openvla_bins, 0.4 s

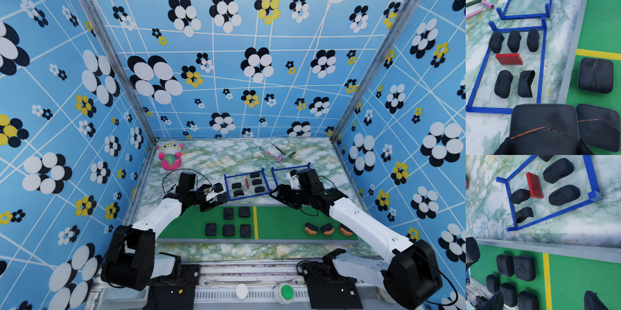R 191 181 813, -56 20 81, 78 46 43, 66. L -62 192 849, 75 15 65, 27 82 -50, 52. Camera 893, -1 -63 -77

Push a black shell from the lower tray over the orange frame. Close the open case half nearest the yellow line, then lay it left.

156 150 122 121 167 122 181 100 143 128 113 134 161 105
